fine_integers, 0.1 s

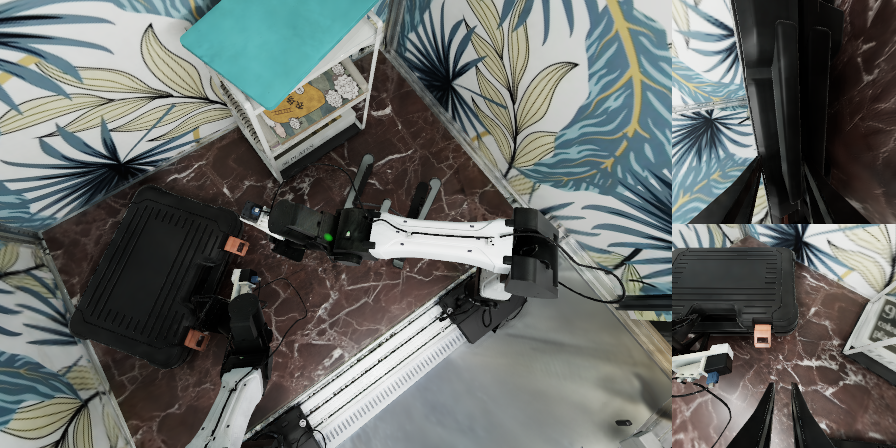R 373 39 165, 55 43 -72, 62 -79 0, 19. L 344 259 69, 79 44 -42, -37 -20 -91, 40. Camera 177 24 814, 20 -16 -97, -56 -83 2
37253,3866,16492,-25534,-8803,-10401,1928,34371,25927,6919,-17816,10522,-6690,3962

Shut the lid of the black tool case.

37255,3867,16502,-25524,-8798,-10415,1856,34446,25834,7285,-17725,10045,-7211,3940
